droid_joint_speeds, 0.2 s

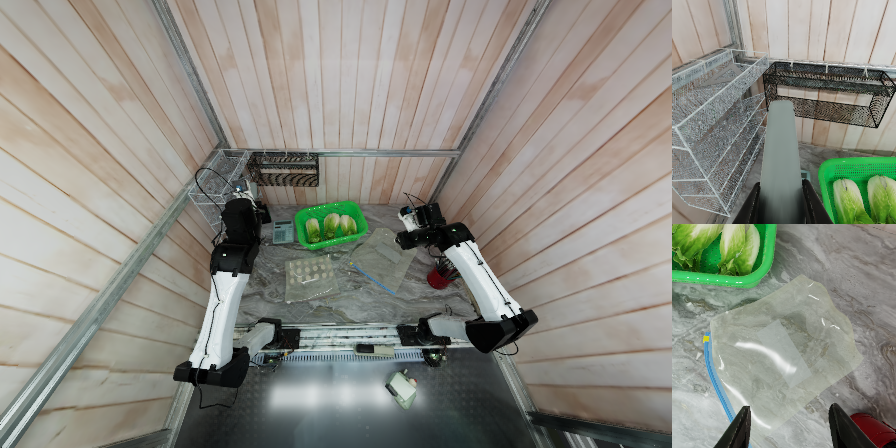R joints 16 74 84 -66 -1 -4, 302 -220 266, 53 17 -83, 33 -94 2, 54. L joints -6 62 84 -34 -20 -3, 332 326 447, 95 24 -19, 25 -97 -1, 25. Camera -128 64 886, 63 -2 -77, -2 -100 0

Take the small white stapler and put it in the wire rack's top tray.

[-0.01, 0.00, 0.00, 0.00, -0.01, -0.01, 0.41, 0.44, 0.31, 0.36, -0.04, 0.31, 0.05, 0.80]
